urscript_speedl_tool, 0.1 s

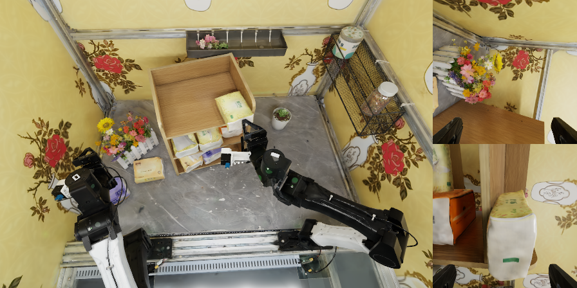R 97 631 418, -35 7 93, -5 -100 5, 88. L -370 644 313, -41 36 84, -16 -93 32, 88. Camera 977, 0 86 51, 100 0 0

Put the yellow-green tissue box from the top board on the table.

speedl(in_tool([-0.004, 0.006, 0.081, 0.07, 0.01, 0.01]), a=5) # right
rq_move(0) # right
speedl(in_tool([0.000, 0.000, 0.000, 0.00, 0.00, 0.00]), a=5) # left
rq_move(0) # left
